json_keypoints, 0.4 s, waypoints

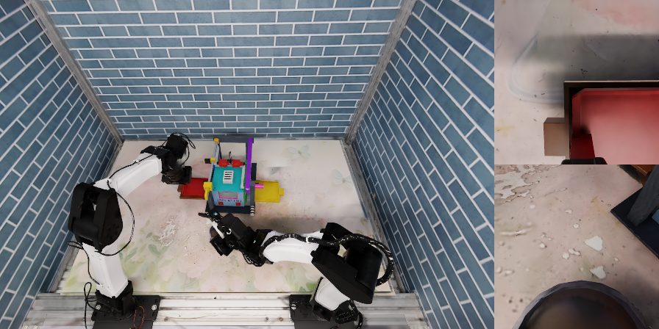R 219 23 71, 47 56 -68, 76 -65 -1, 67. L 425 181 99, 31 0 -95, -5 -100 -1, 16. Camera -120 -86 875, 63 1 -78, 0 -100 -2
{"right": {"points": [162.5, -44.7, 152.3, 185.5, 50.8, 70.9, 251.9, -5.3, 70.2]}, "left": {"points": [387.7, 181.8, 213.5, 423.8, 163.6, 99.2, 425.6, 199.4, 99.6]}}

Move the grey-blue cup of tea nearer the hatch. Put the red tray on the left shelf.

{"right": {"points": [159.1, -49.4, 135.3, 195.7, 29.4, 49.4, 231.0, -0.4, 49.5]}, "left": {"points": [386.5, 182.4, 208.8, 421.8, 171.2, 94.2, 423.1, 191.1, 94.4]}}
